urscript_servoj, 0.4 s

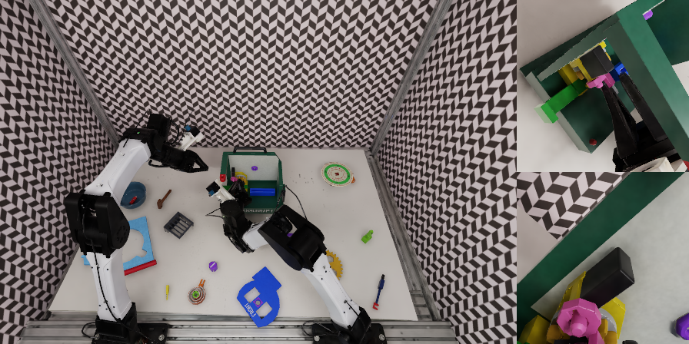R joints 48 135 72 60 50 -44, 463 23 108, 100 -3 -4, 1 -69 72, 18. L joints -7 119 116 -63 42 13, 457 133 207, 19 -70 -69, -54 -66 52, 20. Camera -109 -52 870, 64 0 -77, 0 -100 0
servoj([0.8400, 2.3478, 1.2518, 1.0536, 0.8708, -0.7689]) # right
rq_move(206) # right
servoj([-0.1286, 2.0827, 2.0179, -1.1075, 0.7300, 0.2188]) # left
rq_move(201) # left

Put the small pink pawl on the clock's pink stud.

servoj([0.8348, 2.3531, 1.2317, 1.1231, 0.8461, -0.7701]) # right
rq_move(207) # right
rq_move(202) # left
